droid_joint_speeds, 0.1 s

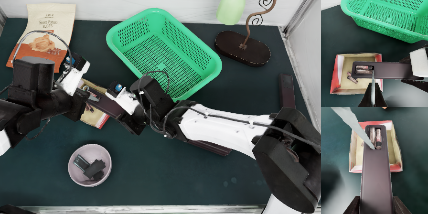R joints 48 108 65 -1 -8 -8, 313 78 79, 36 62 -70, 86 -51 -1, 47. L joints -18 70 49 -24 10 8, 324 175 163, 60 -36 -71, -50 -87 2, 4. Camera -7 6 728, 47 -5 -88, -1 -100 5

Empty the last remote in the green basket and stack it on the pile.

[0.00, 0.00, 0.00, 0.00, 0.01, 0.00, 1.00, -0.01, 0.07, 0.05, 0.02, -0.01, -0.01, 1.00]
